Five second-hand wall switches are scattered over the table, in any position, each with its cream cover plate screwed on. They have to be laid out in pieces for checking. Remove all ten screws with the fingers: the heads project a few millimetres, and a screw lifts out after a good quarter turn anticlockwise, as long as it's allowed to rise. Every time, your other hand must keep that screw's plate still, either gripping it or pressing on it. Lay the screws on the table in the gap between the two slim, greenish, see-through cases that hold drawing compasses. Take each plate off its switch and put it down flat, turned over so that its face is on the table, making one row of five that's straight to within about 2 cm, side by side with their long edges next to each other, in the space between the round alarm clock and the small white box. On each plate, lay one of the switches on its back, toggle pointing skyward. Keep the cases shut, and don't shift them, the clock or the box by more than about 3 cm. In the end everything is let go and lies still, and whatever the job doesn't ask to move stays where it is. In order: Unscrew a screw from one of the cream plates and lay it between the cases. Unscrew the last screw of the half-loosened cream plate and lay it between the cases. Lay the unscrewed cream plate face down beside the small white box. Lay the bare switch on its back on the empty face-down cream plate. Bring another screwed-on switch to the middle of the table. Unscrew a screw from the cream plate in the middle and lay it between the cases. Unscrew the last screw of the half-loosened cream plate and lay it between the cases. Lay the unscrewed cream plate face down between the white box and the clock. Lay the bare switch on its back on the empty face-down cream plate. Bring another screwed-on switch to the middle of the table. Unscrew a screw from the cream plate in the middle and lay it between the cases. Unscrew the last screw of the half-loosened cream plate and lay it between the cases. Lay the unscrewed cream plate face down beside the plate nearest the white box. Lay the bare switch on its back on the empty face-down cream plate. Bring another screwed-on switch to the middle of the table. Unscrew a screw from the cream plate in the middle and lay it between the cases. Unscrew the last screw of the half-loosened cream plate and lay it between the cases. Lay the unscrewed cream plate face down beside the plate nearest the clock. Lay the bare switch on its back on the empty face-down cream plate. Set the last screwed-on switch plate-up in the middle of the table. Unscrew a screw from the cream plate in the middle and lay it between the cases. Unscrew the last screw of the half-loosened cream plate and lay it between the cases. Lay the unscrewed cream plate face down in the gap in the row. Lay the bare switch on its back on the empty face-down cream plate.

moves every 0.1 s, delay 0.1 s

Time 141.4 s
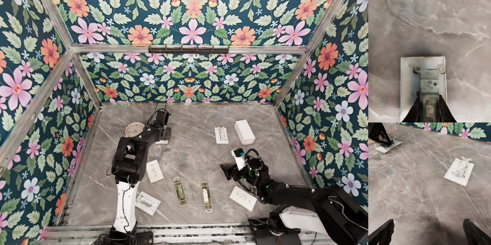C551 R558710360454549574585501552091 L474724406502585552600499498021

L496500507502498501490
L497498505
L497498504
L498498503
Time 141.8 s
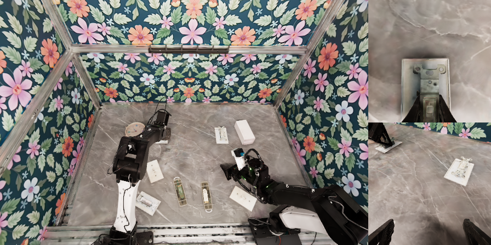C551 R558710360454549574585501552091 L474725408500585553600500500021

L498499501
L498500501
hold
hold
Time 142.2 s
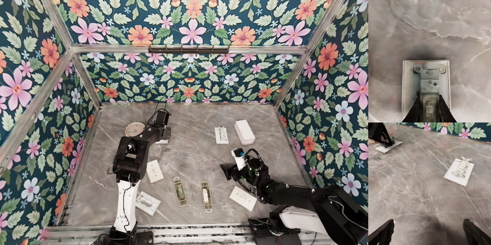C551 R558710360454549574585501552091 L473725408500585553600500500021

hold
hold
hold
L501499500500500500514
L501498500
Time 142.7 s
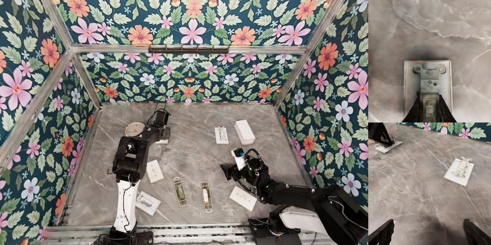C551 R558710360454549574585501552091 L473725408500585553600500501021

L501497500500500500531
L501498499500500500519
L500492498500500500509
L500486497
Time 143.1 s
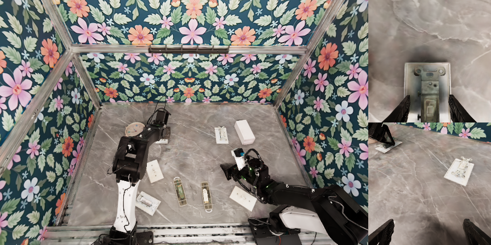C551 R558710360454549574585501552091 L473724409500584554600500501051

L500477497
L500469497
L500464497
L500461496
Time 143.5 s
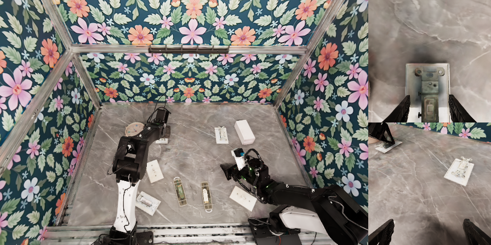C551 R558710360454549574585501552091 L473722409499585553600500501051

L500458496
L500457495
L499455484495498499500
L498454471490496498500
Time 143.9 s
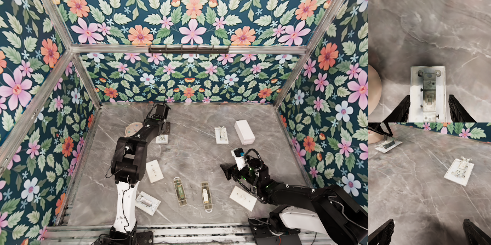C551 R558710360454549574585501552091 L473713410499585553600500501051

L497463457486494497500
L497474445484493496500
L498486440483493496500
L499497437482493496536
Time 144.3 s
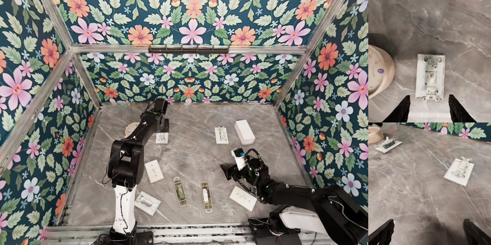C551 R558710360454549574585501552091 L471704401498590544600498509051

L500503435481493495536
L500503436481493495518
L500501437482493495500
L501498438483493495500
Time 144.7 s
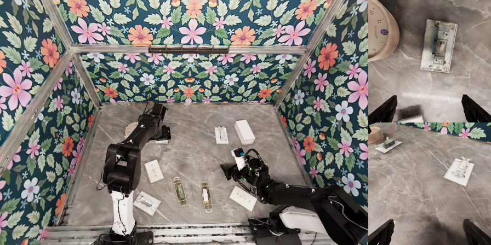C551 R558710360454549574585501552091 L470707386497596528598498518087

L501498438483493495500
L501499437483493495500
L501501436482493495500
L501501436482494495500
